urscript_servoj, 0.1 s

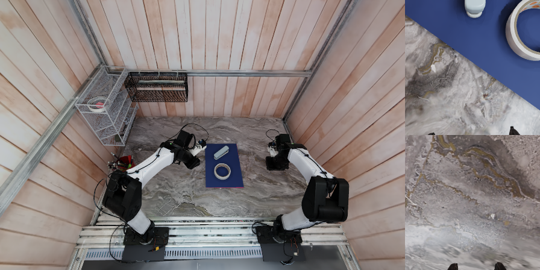R joints -5 89 62 -53 -1 -4, 302 -328 84, 17 0 -99, 0 -100 0, 30. L joints -28 94 70 -40 13 22, 330 86 122, 28 -40 -87, -80 -60 1, 54. Camera -115 51 892, 63 -1 -78, -1 -100 0
servoj([-0.0862, 1.5525, 1.0864, -0.9285, -0.0153, -0.0778]) # right
rq_move(175) # right
servoj([-0.4905, 1.6393, 1.2253, -0.6897, 0.2243, 0.3815]) # left
rq_move(107) # left

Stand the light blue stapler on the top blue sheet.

rq_move(172) # right
servoj([-0.4895, 1.6094, 1.2165, -0.6945, 0.2503, 0.4079]) # left
